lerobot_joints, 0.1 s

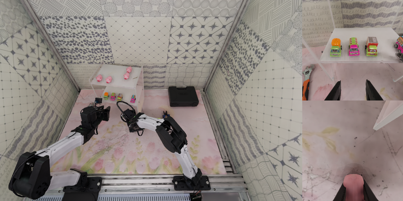R joints 48 125 90 -38 12 31, 344 25 25, 34 8 -94, 25 -97 1, 24. L joints -16 75 38 17 -6 1, 396 211 202, 92 -17 -35, -19 -98 -2, 40. Camera -119 -69 903, 63 -1 -77, -1 -100 1
{"right_j1.pos": 48.1, "right_j2.pos": 124.6, "right_j3.pos": 90.1, "right_j4.pos": -37.8, "right_j5.pos": 11.7, "right_j6.pos": 31.0, "right_grip.pos": 26, "left_j1.pos": -15.7, "left_j2.pos": 74.6, "left_j3.pos": 38.1, "left_j4.pos": 16.5, "left_j5.pos": -5.7, "left_j6.pos": 0.7, "left_grip.pos": 43}

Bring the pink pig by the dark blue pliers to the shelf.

{"right_j1.pos": 48.0, "right_j2.pos": 124.9, "right_j3.pos": 88.8, "right_j4.pos": -37.2, "right_j5.pos": 10.4, "right_j6.pos": 30.8, "right_grip.pos": 20, "left_j1.pos": -15.7, "left_j2.pos": 74.6, "left_j3.pos": 38.1, "left_j4.pos": 16.5, "left_j5.pos": -5.7, "left_j6.pos": 0.7, "left_grip.pos": 42}
